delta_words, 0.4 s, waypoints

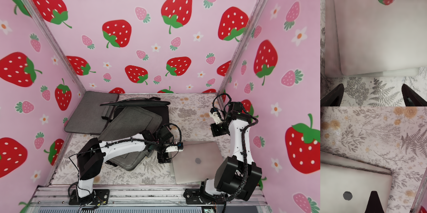R 291 708 389, -17 93 32, 96 8 26, 0. L 38 803 293, 46 89 -1, 0 -1 -100, 87. Camera 879, -2 78 63, 100 2 0

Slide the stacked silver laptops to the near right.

R right 0 tipaway 0 L left 1 down 7 away 1 tipleft 1 open 1
